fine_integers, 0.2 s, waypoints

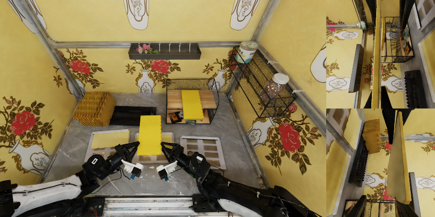R 211 -78 171, 66 75 -6, 5 4 100, 43. L 217 45 192, 66 -75 -2, -2 1 -100, 4. Camera -76 -70 799, 64 -1 -77, -3 -100 -1
21054,-7840,17146,7175,18650,17645,4307,21711,4470,19161,-6905,18233,-17863,422

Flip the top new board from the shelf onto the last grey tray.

21594,-7033,18986,7293,18007,18079,4305,21711,4470,19160,-6905,18233,-17862,0
